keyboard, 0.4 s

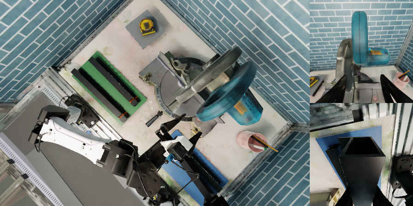R 248 783 -406, -7 100 1, -81 -5 -59, 30. L 99 470 -44, 76 7 64, 65 1 -76, 64. Camera 909, 0 100 5, 100 0 0

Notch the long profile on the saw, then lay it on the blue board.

R> a9 f44 s26 q1 x30
